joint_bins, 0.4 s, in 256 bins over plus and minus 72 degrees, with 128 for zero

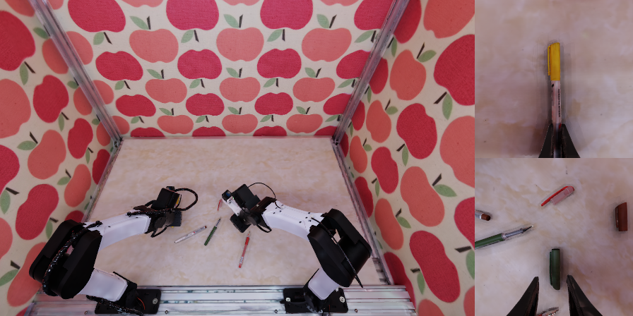R joints 41 92 52 -23 -2 -4, 267 -58 48, 30 32 -90, 72 -70 -1, 33. L joints -24 86 37 -15 -11 -22, 296 206 16, 46 0 -89, -1 -100 0, 9. Camera -117 -56 886, 64 0 -77, -1 -100 -1

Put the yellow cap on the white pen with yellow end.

128 130 126 131 128 127 92 128 128 128 128 128 128 67
